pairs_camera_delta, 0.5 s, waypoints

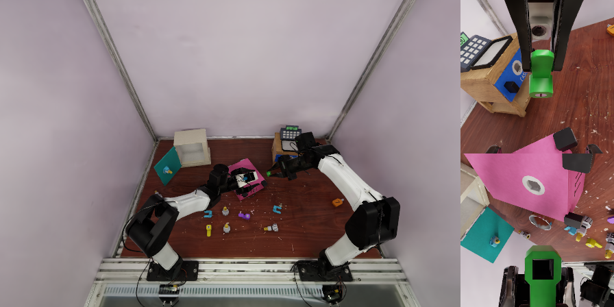R 178 83 788, -72 34 60, 28 94 -20, 15. L 104 107 807, 89 -17 41, 27 94 -21, 57. Camera 873, -2 -64 -77

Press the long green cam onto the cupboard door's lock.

R: position x=-1 y=-5 z=-1 rotation rx=+0.8 ry=-0.2 rz=+0.4 grip=-15 | L: position x=+3 y=-7 z=-12 rotation rx=+2.1 ry=+2.2 rz=-0.4 grip=+1
